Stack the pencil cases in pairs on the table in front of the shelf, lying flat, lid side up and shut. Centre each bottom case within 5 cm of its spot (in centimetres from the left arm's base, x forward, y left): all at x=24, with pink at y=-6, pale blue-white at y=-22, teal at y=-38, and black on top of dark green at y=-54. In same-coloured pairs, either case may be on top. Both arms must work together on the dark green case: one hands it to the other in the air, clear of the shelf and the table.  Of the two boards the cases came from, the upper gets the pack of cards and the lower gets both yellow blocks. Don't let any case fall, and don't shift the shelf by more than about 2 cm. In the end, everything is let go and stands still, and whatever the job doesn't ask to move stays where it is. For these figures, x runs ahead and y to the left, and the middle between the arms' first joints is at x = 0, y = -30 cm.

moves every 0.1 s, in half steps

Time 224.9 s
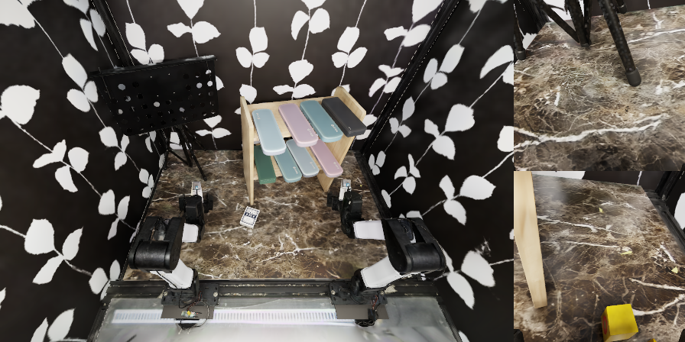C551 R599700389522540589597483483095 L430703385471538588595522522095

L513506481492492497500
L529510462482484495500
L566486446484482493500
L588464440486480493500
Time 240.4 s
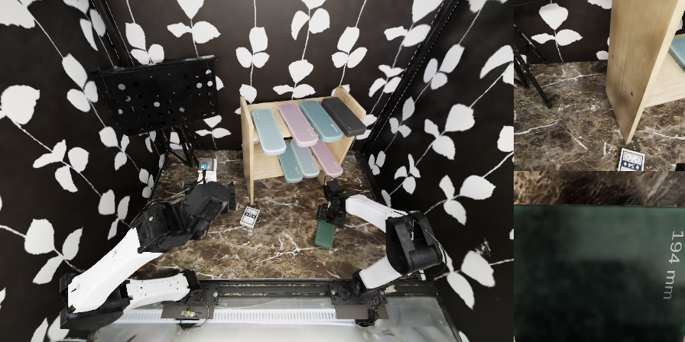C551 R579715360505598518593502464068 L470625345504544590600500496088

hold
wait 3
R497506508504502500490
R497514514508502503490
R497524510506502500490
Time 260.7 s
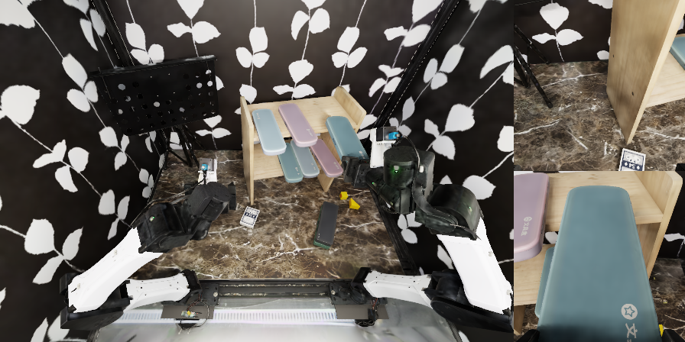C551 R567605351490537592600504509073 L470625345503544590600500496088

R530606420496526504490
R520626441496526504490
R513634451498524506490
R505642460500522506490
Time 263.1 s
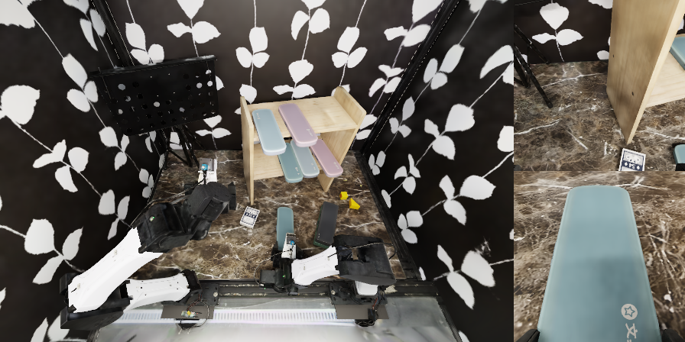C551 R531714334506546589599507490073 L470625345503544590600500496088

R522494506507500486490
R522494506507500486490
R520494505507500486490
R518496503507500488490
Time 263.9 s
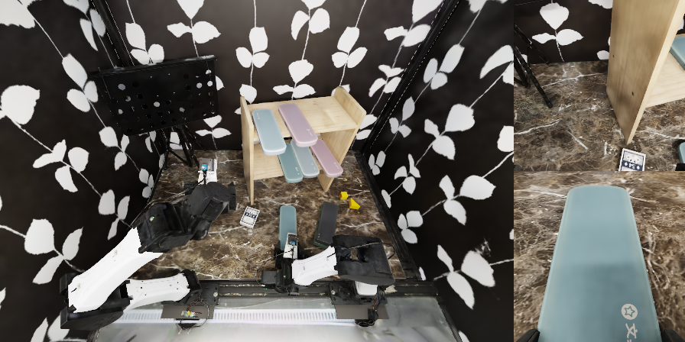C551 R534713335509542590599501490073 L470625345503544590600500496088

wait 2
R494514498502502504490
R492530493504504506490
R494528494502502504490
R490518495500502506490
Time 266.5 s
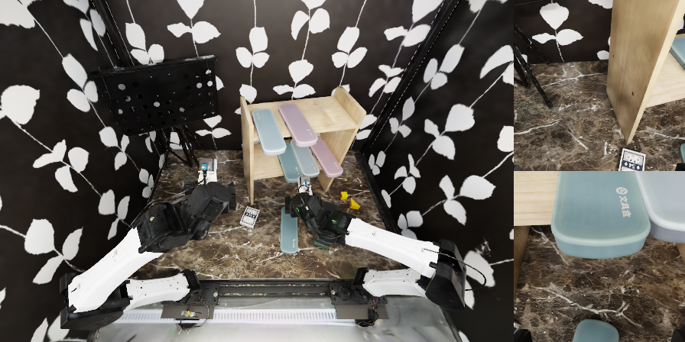C551 R540667366490548587599499511085 L470625345503544590600500496088

R496440530504488506500
R493466512502490504500
R490482501502490504500
R492484501504492504500
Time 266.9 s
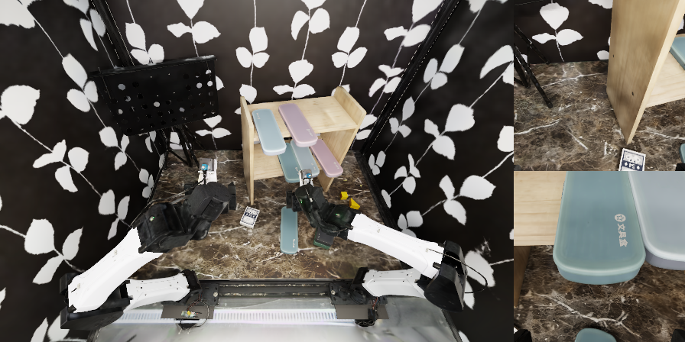C551 R540663368488548587599499514085 L470625345503544590600500496088

R492480503504494506500
R494478506506494506500
R496478506506496506500
R496478506505498508500
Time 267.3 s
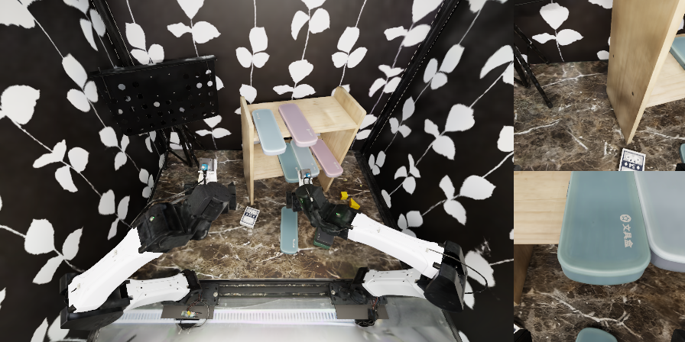C551 R539663368486549586599499517085 L470625345503544590600500496088

R498480504506500506500
R498484502504500506500
R500488502
R500494502
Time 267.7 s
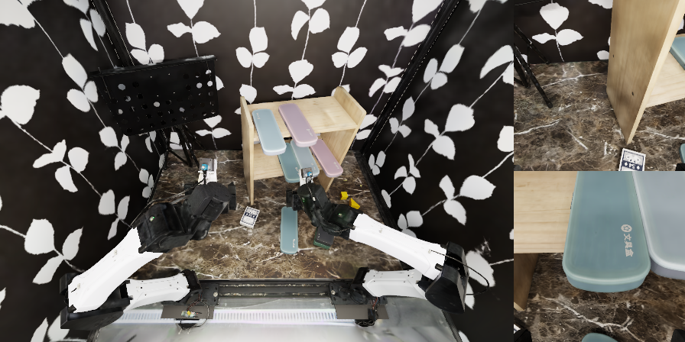C551 R539661368484547587598501517085 L470625345503544590600500496088

hold
hold
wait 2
R488502523502498500500
R479502547504494502500
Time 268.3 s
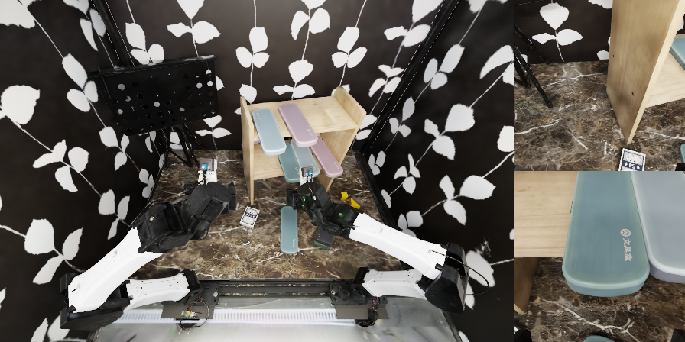C551 R539660370484546588599502517085 L470625345503544590600500496088

R476506560502494500500
R476514558
R478514551498496498500
R481512545
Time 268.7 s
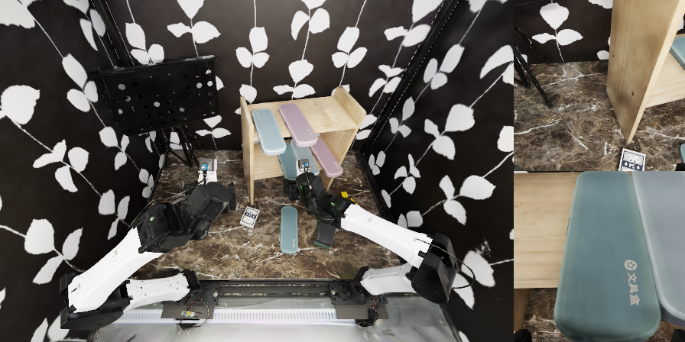C551 R537661379484545588598503517085 L470625345503544590600500496088

R483510543
R485512541
R485514541
R487514541
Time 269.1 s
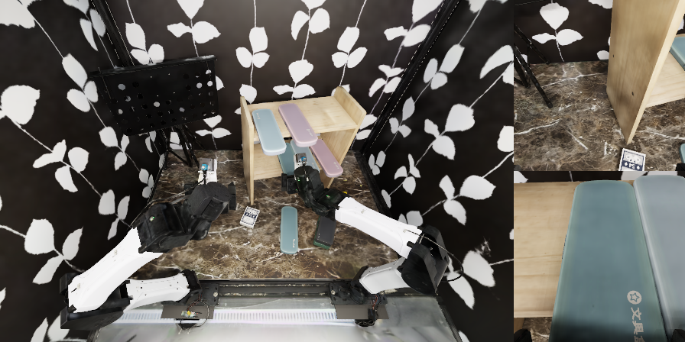C551 R535661386483545588598503517085 L470625345503544590600500496088

R490518529498500496500
R495522518
R495520508
R498516506
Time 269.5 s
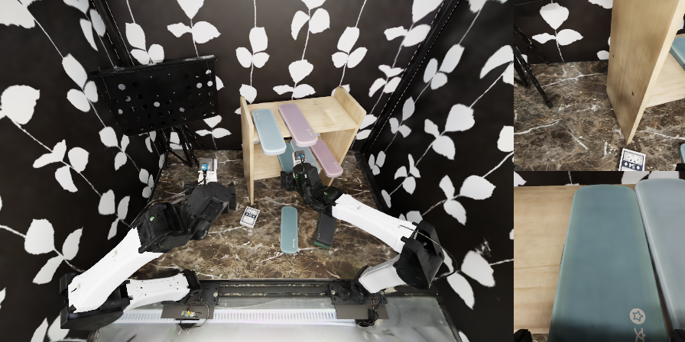C551 R535662388484545588599503517085 L470625345503544590600500496088

R498518504
R498518504
R498518504
R498520504
R498518502
R500512502
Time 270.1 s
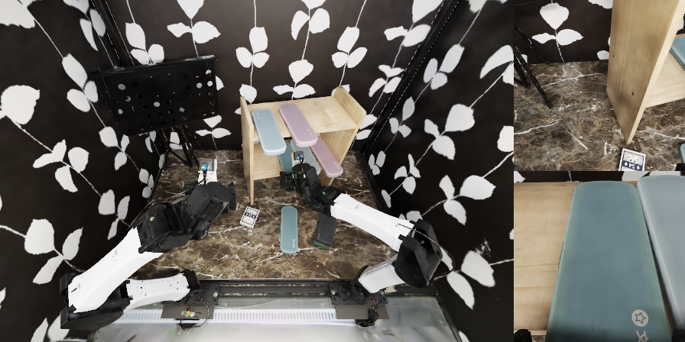C551 R535663389484546588599502517085 L470625345503544590600500496088

R500508500
R502504500
R502504498
R502504498
R502504498
R502506498
R500504498
R500504498
R500504498
R502504498
hold
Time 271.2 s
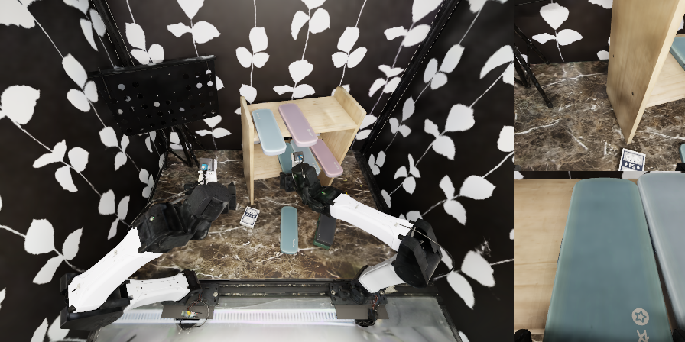C551 R535664389484546587599501517085 L470625345503544590600500496088

hold
hold
hold
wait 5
R500500500500500500460
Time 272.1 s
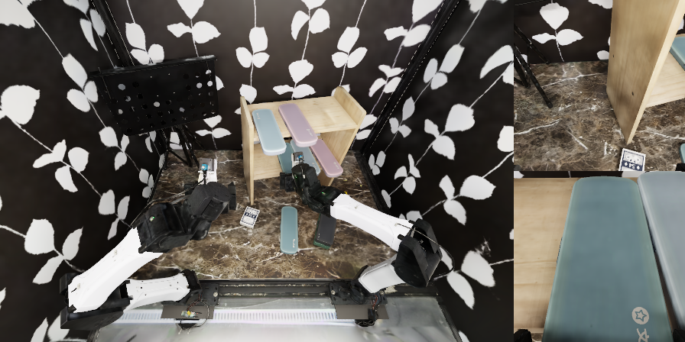C551 R535664389484546587599501517079 L470625345503544590600500496088

R500500500500500500460
R500500500500500500460
R500500500500500500460
R500500500500500500460
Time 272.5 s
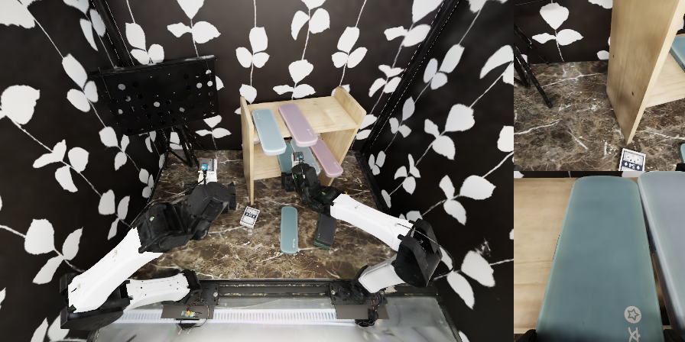C551 R535664389484546587599501517074 L470625345503544590600500496088

R507488488498504498490
R512476475498506498490
R514474449500508498490
R513472429502510500490
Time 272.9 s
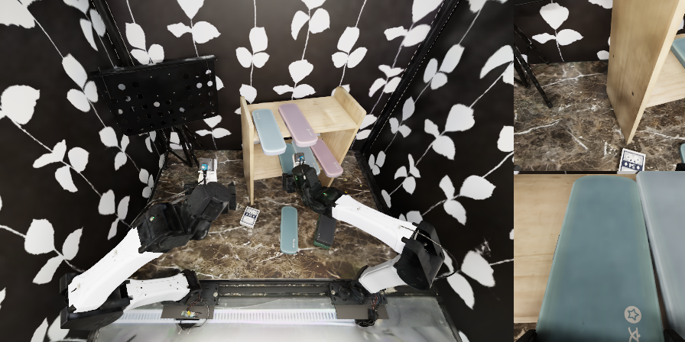C551 R536663385486547587599500516074 L470625345503544590600500496088

R510476406502510500490
R515482397500512498490
R524480387500514498490
R530478380500518498490
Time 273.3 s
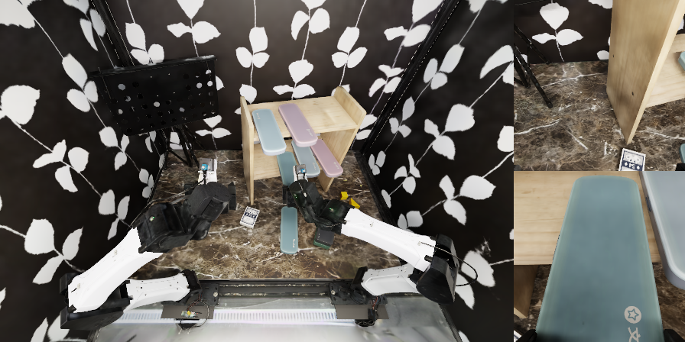C551 R534660368486547587599500516074 L470625345503544590600500496088

R535478370504520502490
R537480364508520505490
R533508376509520509490
R530532390511520513490
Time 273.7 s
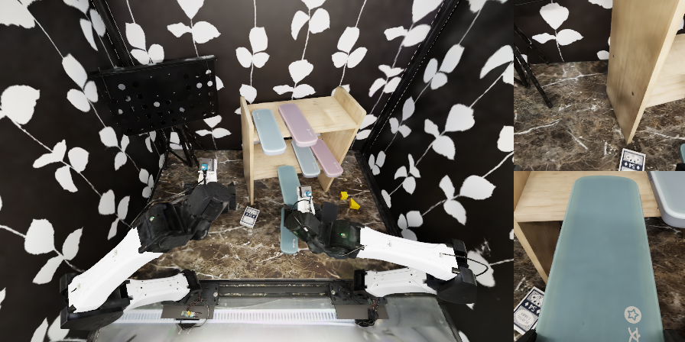C551 R533659345484545588599504515074 L470625345503544590600500496088

R519582427505524514490
R505614454501526516490
R497642484501532514490
R492652495501534514490
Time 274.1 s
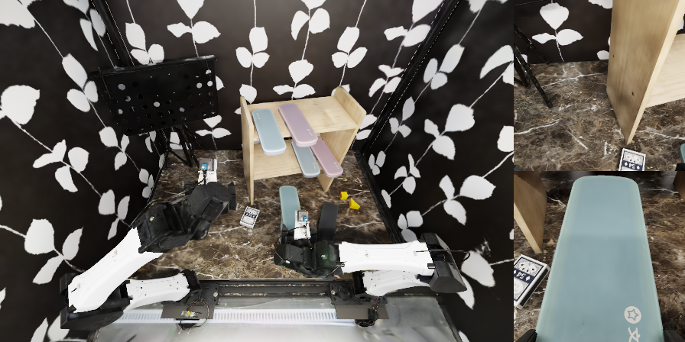C551 R534680337493548587600505505074 L470625345503544590600500496088

R494646500505530512490
R496636502507528513490
R504604502508520503490
R508580501509514493490
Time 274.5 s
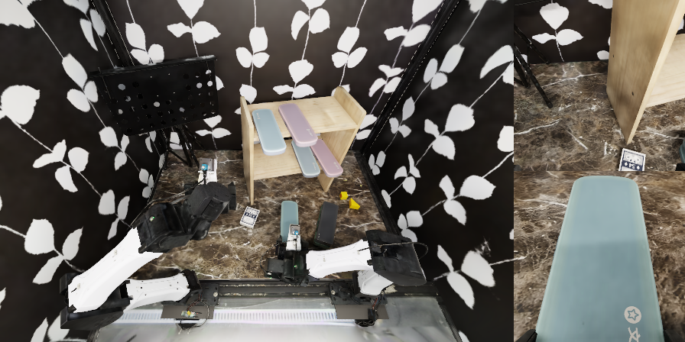C551 R534705337505551586600502493074 L470625345503544590600500496088

R508534501508508495490
R506508502510504497490
R506490502510502499490
R506488502510500497490
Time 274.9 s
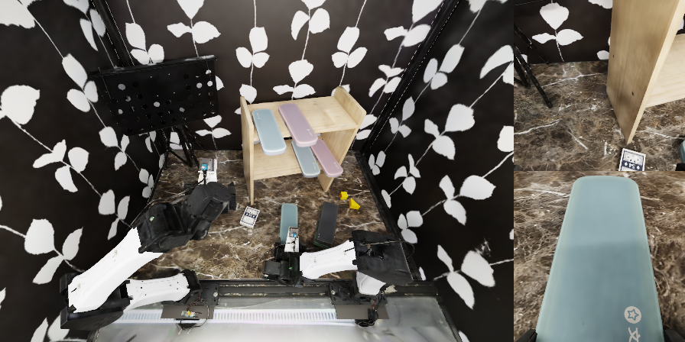C551 R533709337506551586599504490074 L470625345503544590600500496088

R510488501510500495490
R510488501509500493490
R510488501509500493490
R508492501507500492490
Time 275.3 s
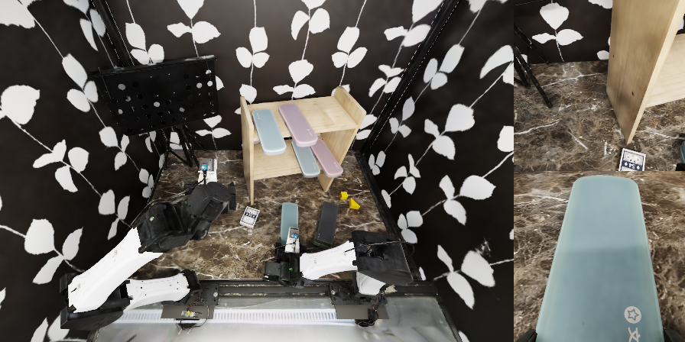C551 R534708337507548587599503490074 L470625345503544590600500496088

R506494500504500494490
hold
hold
hold
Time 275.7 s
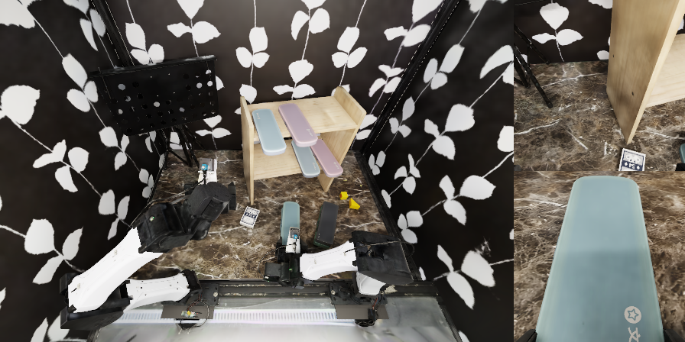C551 R535708337508546588600501490074 L470625345503544590600500496088

hold
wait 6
R490510501500498504490
R484520501501496508490
R488528499502494506490
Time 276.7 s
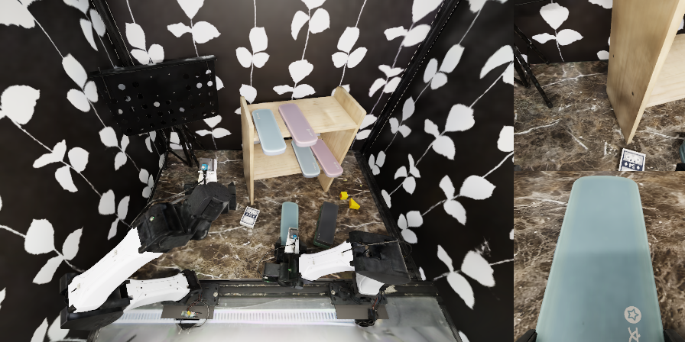C551 R534709337507546588600503491074 L470625345503544590600500496088

R496532498502494502490
R506526496500496498490
R508518499500498496490
R508510499500498496516
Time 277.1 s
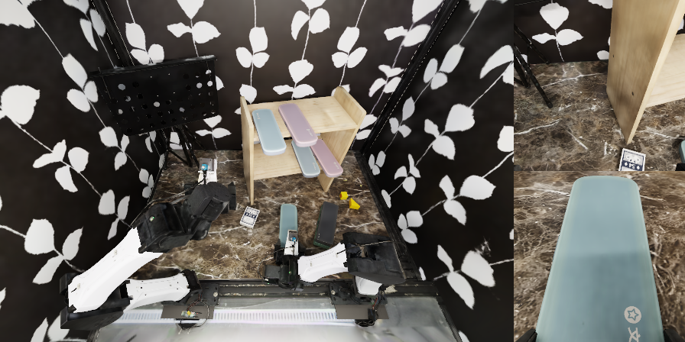C551 R533712337505546589600503492074 L470625345503544590600500496088

R508508499500498496516
R508508499500500496515
R510508499
R510508499
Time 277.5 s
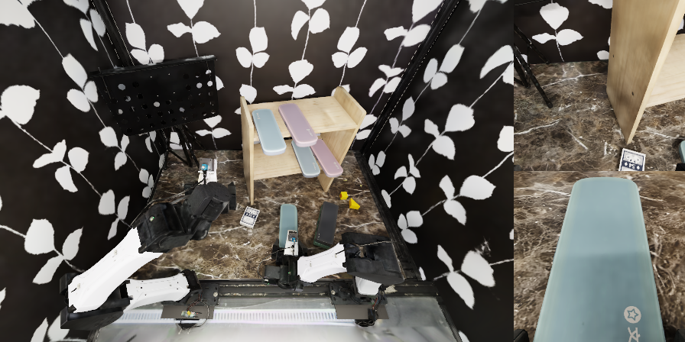C551 R533713337505545589600503493088 L470625345503544590600500496088

R508506499
R520482499497500492500
R530460502497500486500
R518434505497506490500
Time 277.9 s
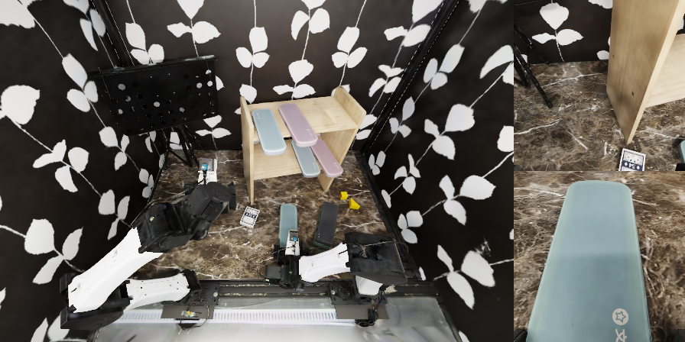C551 R535710336507546589600499493088 L470625345503544590600500496088

R503420508498512496500
R461436513500522500500
R435456518500528500500
R416486522498530496500
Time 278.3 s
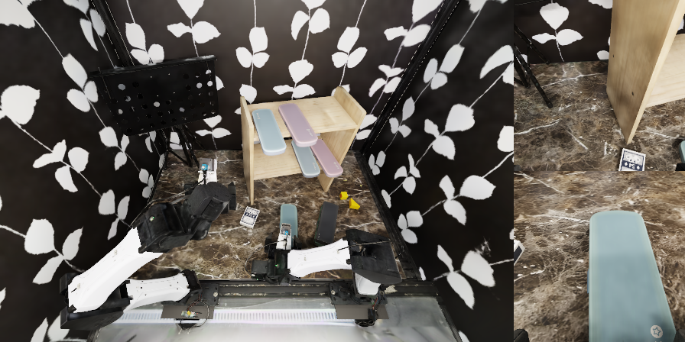C551 R524701338513545588599501485088 L470625345503544590600500496088

R414506526496530494500
R416512528494528494500
R416516528494524494500
R422524527492522493500
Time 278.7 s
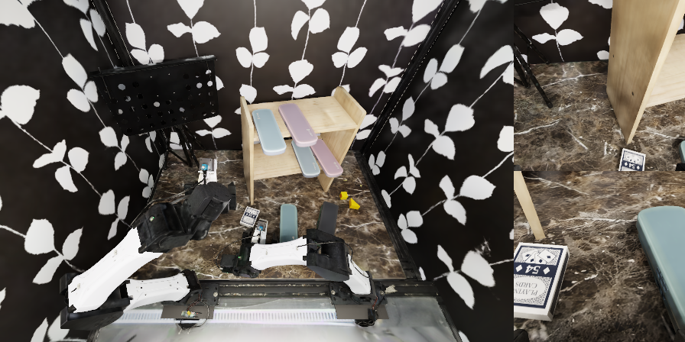C551 R505703343523544587596502474088 L470625345503544590600500496088

R426532523491518491500
R434542522490516493505
R442548520492512493505
R459544517492510495500
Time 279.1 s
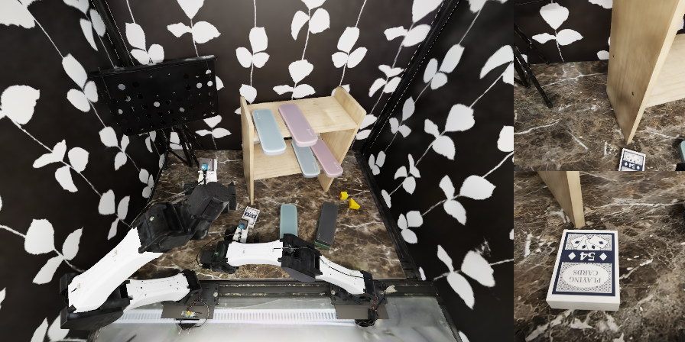C551 R489710346526545586595504469093 L470625345503544590600500496088

R469540514492508497500
R491524509492506497500
R506512506492506495500
R516508503492506495500
